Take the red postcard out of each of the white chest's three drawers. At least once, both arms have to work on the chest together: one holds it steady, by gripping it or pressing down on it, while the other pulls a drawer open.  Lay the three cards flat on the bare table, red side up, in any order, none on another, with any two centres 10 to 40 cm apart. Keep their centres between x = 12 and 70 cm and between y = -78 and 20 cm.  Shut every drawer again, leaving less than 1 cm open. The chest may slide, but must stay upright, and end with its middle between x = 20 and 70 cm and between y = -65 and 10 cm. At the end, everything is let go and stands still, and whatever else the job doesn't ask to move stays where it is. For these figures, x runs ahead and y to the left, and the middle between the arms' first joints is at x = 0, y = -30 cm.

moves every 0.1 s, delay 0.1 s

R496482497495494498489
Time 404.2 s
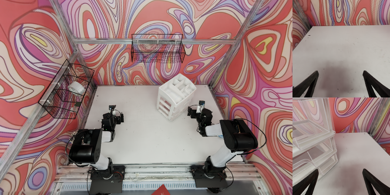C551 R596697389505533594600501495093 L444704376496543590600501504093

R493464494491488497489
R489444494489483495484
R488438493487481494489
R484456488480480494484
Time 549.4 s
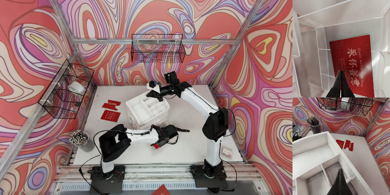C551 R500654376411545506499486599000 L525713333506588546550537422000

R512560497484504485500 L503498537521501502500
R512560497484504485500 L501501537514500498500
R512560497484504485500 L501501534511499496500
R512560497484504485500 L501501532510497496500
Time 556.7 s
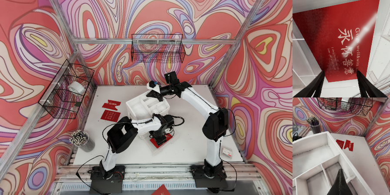C551 R500654376411545506499486599000 L521717325500600494554495416067

R512560497484504485500 L516499507500501497500
R512560497484504485500 L517499508500501497500
R512560497484504485500 L516499507500501497500
R512560497484504485500 L514500507501501496500
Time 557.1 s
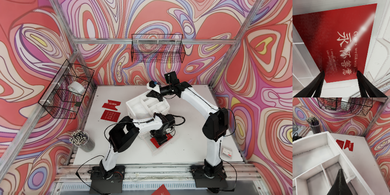C551 R500654376411545506499486599000 L523717325499600491554493416067

R512560497484504485500 L512500506502501496500
R512560497484504485500 L512500507502501496500
R512560497484504485500 L512500507502501496500
R512560497483504485500 L512500506502501496500
R512560497483504485500 L512500506502501496500
R512560497484504485500 L510500506502501497500
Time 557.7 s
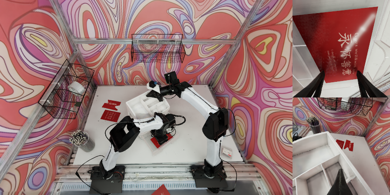C551 R500654376411545506499486599000 L524717326500600491554492416067

R512560497484504485500 L507500505502501498500
R512560498484504485500 L504500504
R512560497484504485500 L501500502
R512560497484504485500
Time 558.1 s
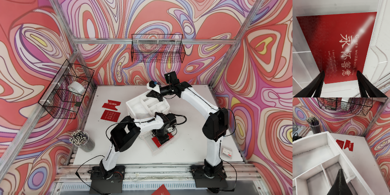C551 R500654376411545506499486599000 L526717327503600492553492416066

R512560497484504485500
R512560497484504485500
R512560497484504485500 L498500501
R512560497484504485500 L498500501
R512560497484504485500 L498500501
R512560497484504485500
R512560497483504485500
R512560497483504485500
R512560497484504485500
R512560497484504485500
R512560498484504485500
R512560497484504485500 L496495501502499502500
R512560497484504485500 L494491501504499504500
R512560497484504485500 L494490503507499505500
R512560497484504485500 L494489505508499505500
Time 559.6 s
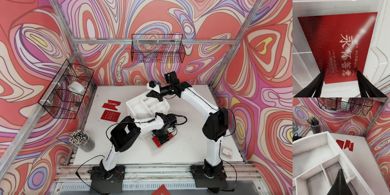C551 R500654376411545506499486599000 L526717327502600494552494415066

R512560497484504485500 L495491506507499503507
R512560497484504485500 L495493507505499501507
R512560497484504485500 L497496504502498499507
R512560497483504485500 L498499500499498498500
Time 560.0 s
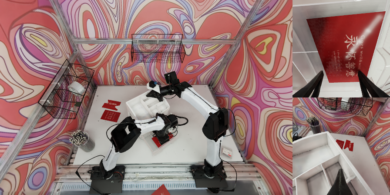C551 R500654376411545506499486599000 L526717329498600501551502414073

R512560497483504485500 L499500498498498498500
R512560497484504485500 L497503496496499498500
R512560498484504485500 L495506495495499499500
R512560498484504485500 L494508494494498499500
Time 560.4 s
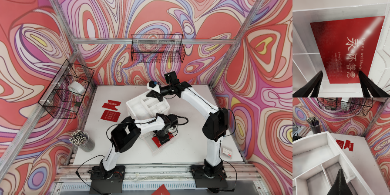C551 R500654376411545506499486599000 L526717330499600502551502414075

R512560498484504485500 L493507494494498499500
R512559497484504485500 L493505493495499500500
R512560497484504485500 L493505493496499501500
R512560498484504485500 L493505494496499501500
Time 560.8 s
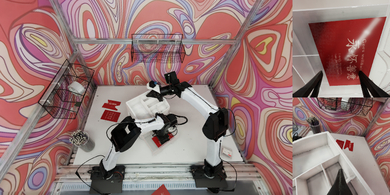C551 R500654376411545506499486599000 L526718330500600500552500414075

R512560498484504485500 L493505494496499501500
R512560497484504485500 L493505494496499501500
R512560497484504485500 L493504494497499501500
R512560497484504485500 L493504494497499502500
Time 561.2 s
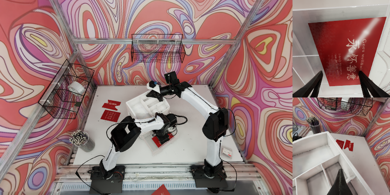C551 R500654376411545506499486599000 L526718330501600499552499414075

R512560498484504485500 L493504494497499502500
R512560497484504485500 L495503494496499501500
R512560497484504485500 L498502494494499500500
R512560497484504485500 L499501492493499499493
R512560498484504485500 L501499490492499499493
R512560497484504485500 L501499490493500499493
R512560497484504485500 L502498490494500499500
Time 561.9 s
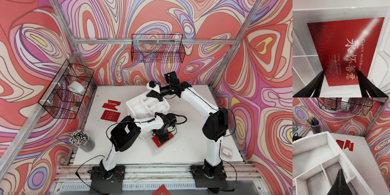C551 R500654376411545506499486599000 L526718330502600498552498415069

R512560497484504485500 L502498490494500499500
R512560497484504485500 L502498491494500499500
R512560497484504485500 L502498491494500499500
R512560497484504485500 L502498491494500499500
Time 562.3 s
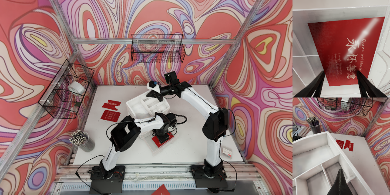C551 R500654376411545506499486599000 L526718330502600497552497415067

R512560497484504485500 L501499492495500499500
R512560497483504485500 L500499493496500499500
R512560497483504485500 L500499494497500500500
R512560497484504485500 L500499494
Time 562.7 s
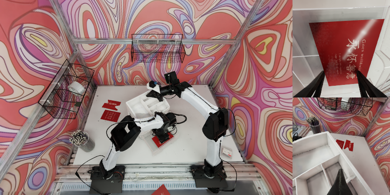C551 R500654376411545506499486599000 L527717330503600495553494415067

R512560497484504485500 L500499495
R512560498484504485500 L504497496499501498500
R512560497484504485500 L508496497500503497500
R512560497484504485500 L509494499502504493495
R512560497484504485500 L511491500505505489495
R512560497484504485500 L511489500507506485495
R512560497484504485500 L511487498508506482500
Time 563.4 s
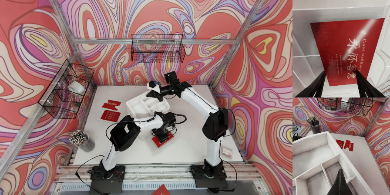C551 R500654376411545506499486599000 L526717330505600496552494414062

R512560497484504485500 L513484499509506480500
R512560497484504485500 L513482498508505480500
R512560497483504485500 L512480498508503480495
R512560497483504485500 L512478498507502481495
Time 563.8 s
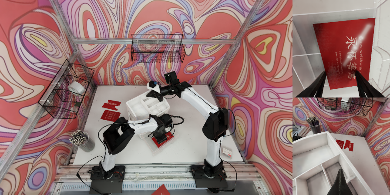C551 R500654376411545506499486599000 L526717330517599503548495413060

R512560497484504485500 L511476496506501482494
R512560498484504485500 L511475493505501483500
R512560498484504485500 L509475491502498486495
R512560497484504485500 L509475489500496488500
